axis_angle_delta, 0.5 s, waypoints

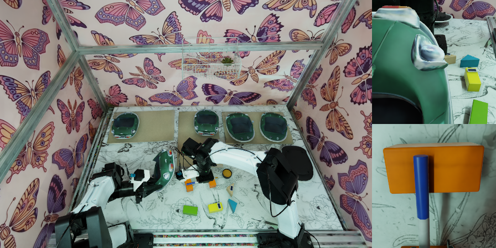R 247 6 51, -2 6 -100, 98 22 0, 24. L 178 178 160, 21 -96 -19, -98 -21 0, 19. Camera -116 61 883, 63 1 -77, -1 -100 -2

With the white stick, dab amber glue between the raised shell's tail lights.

right position: -2.1 -1.1 3.5; rotation: -0.13 0.05 -0.99 14.3; gripper: 2.4
left position: 0.0 0.0 0.0; rotation: 0.90 0.41 -0.16 0.1; gripper: 0.0
